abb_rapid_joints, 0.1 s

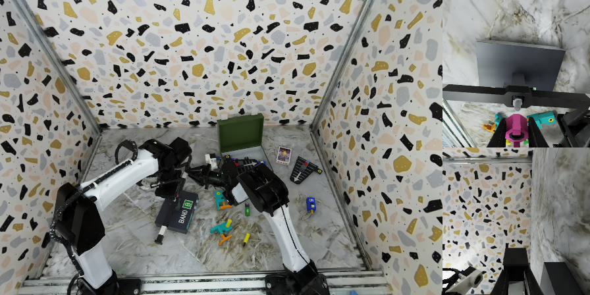R joints 31 137 64 73 -43 91, 406 65 97, 29 96 0, 0 0 -100, 16. L joints -35 106 93 -78 0 -116, 275 109 151, -2 0 -100, 99 -16 -2, 20. Camera -119 -55 884, 64 -2 -77, -3 -100 0
T_ROB_R: MoveAbsJ [30.8,137.3,63.7,73.5,-43.5,91.4], vmax, fine, tool0;
T_ROB_R: g_MoveTo 15.6;
T_ROB_L: MoveAbsJ [-35.3,106.1,92.7,-78.2,0.1,-116.1], vmax, fine, tool0;
T_ROB_L: g_MoveTo 20.4;

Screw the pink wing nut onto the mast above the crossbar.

T_ROB_R: MoveAbsJ [30.8,137.4,63.9,73.3,-43.6,91.4], vmax, fine, tool0;
T_ROB_R: g_MoveTo 5.6;
T_ROB_L: MoveAbsJ [-35.0,105.4,91.5,-76.8,0.6,-115.8], vmax, fine, tool0;
T_ROB_L: g_MoveTo 7.9;
